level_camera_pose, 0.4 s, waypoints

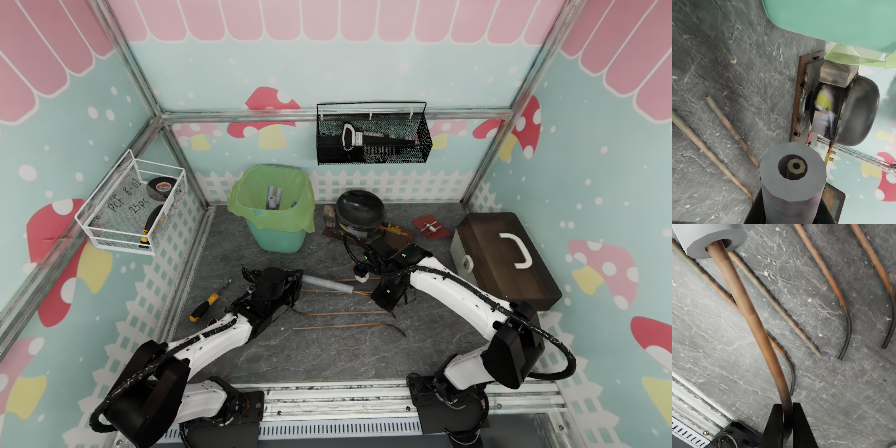R 152 769 339, -6 100 5, 62 0 78, 5. L -102 782 427, 38 51 77, 13 -86 50, 19. Camera 908, 1 77 63, 100 -2 0
R538692335494600505562500578005 L475695357538551577513414550019

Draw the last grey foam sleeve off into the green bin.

R558692328494600505561500580000 L449696362539551577514414550006
